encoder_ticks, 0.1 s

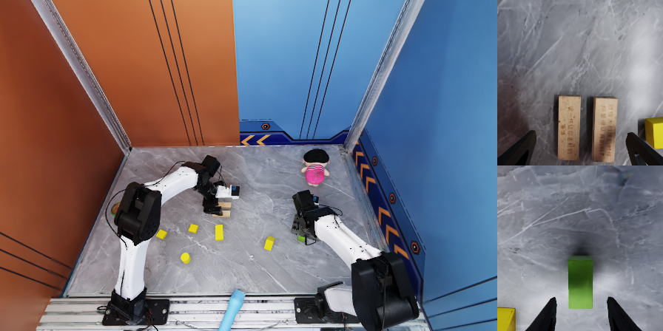R joints 15 75 41 -40 10 32, 255 -271 65, 32 -11 -94, -33 -94 0, 52. L joints -26 125 96 -51 18 65, 383 59 44, 0 -34 -94, -100 4 -1, 89. Camera -129 -65 899, 65 0 -76, -1 -100 -1
2216,2905,2514,1594,2165,2414,52,1753,3475,3139,1464,2254,2782,89

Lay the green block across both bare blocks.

2212,2919,2502,1620,2163,2409,53,1753,3486,3110,1506,2256,2782,90
